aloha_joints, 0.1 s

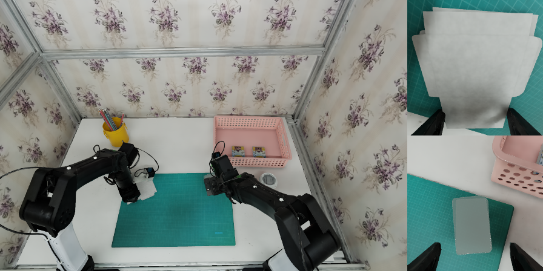R joints 28 89 48 -17 7 11, 329 -139 66, 53 16 -83, 29 -96 0, 78. L joints -16 107 68 -51 1 46, 309 218 20, -1 -1 -100, -87 -49 1, 68. Camera -115 -77 881, 64 0 -76, -1 -100 0
[-0.274, 1.869, 1.185, -0.899, 0.009, 0.797, 0.78, 0.496, 1.554, 0.843, -0.303, 0.122, 0.192, 0.90]

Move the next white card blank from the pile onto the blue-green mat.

[-0.274, 1.869, 1.185, -0.899, 0.009, 0.797, 0.74, 0.488, 1.561, 0.842, -0.288, 0.102, 0.160, 0.91]
